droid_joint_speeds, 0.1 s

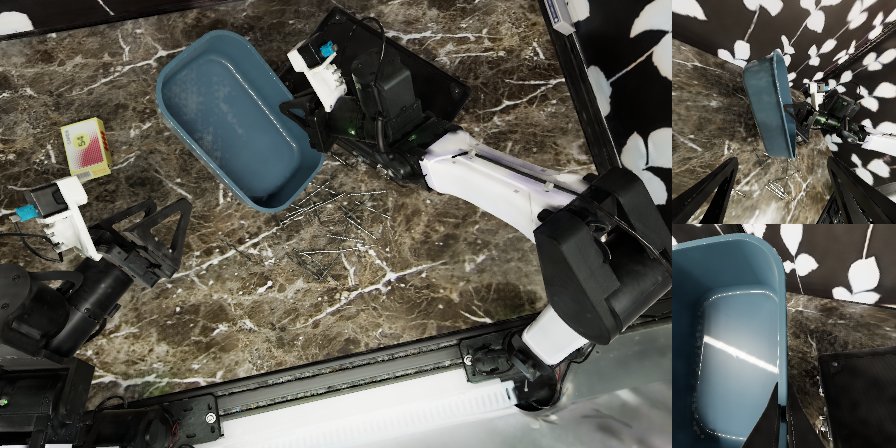R joints 25 108 65 16 -29 9, 436 -5 136, 50 77 -40, 68 -64 -36, 5. L joints -9 48 33 -5 30 -34, 285 171 230, 72 -63 -30, -30 -67 68, 92. Camera 126 -9 747, 19 -5 -98, -20 -98 1

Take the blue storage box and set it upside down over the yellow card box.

[-0.06, 0.00, -0.16, 0.28, -0.12, 0.05, 1.00, -0.10, -0.01, -0.03, 0.05, 0.00, -0.06, 0.00]
